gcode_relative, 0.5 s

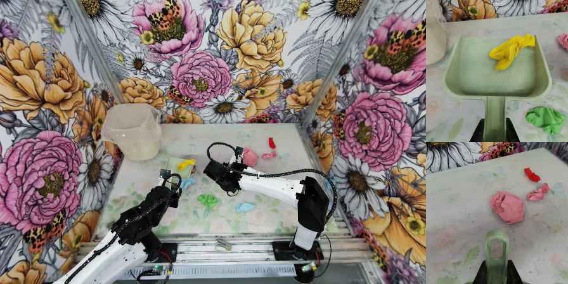R 320 -60 173, 77 -32 -55, -38 -93 0, 18. L 209 217 198, 85 -16 -51, -18 -98 0, 19. Camera -125 56 884, 64 -1 -77, -1 -100 0

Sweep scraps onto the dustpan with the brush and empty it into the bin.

T1 G91 G1 X1.5 Y0.9 Z0.9 A0.0 B0.0 C0.0 S0.0
T2 G91 G1 X66.4 Y48.7 Z59.8 A0.1 B0.5 C3.5 S0.0
